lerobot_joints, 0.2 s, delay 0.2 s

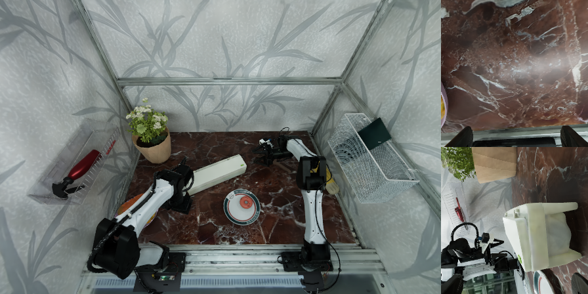R joints 1 147 123 -74 -79 -9, 472 -133 105, -4 98 -20, -1 -20 -98, 92. L joints -21 78 58 -73 -6 -9, 191 244 104, -3 10 -99, -22 -97 -9, 75. Camera -108 53 898, 63 0 -77, -1 -100 0
{"right_j1.pos": 0.8, "right_j2.pos": 147.2, "right_j3.pos": 122.6, "right_j4.pos": -74.4, "right_j5.pos": -78.6, "right_j6.pos": -8.5, "right_grip.pos": 99, "left_j1.pos": -20.9, "left_j2.pos": 78.4, "left_j3.pos": 58.0, "left_j4.pos": -72.7, "left_j5.pos": -5.7, "left_j6.pos": -9.1, "left_grip.pos": 80}

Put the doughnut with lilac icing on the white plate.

{"right_j1.pos": 0.8, "right_j2.pos": 147.2, "right_j3.pos": 122.6, "right_j4.pos": -74.4, "right_j5.pos": -78.6, "right_j6.pos": -8.5, "right_grip.pos": 100, "left_j1.pos": -4.8, "left_j2.pos": 70.9, "left_j3.pos": 53.2, "left_j4.pos": -73.9, "left_j5.pos": -9.0, "left_j6.pos": 0.0, "left_grip.pos": 80}
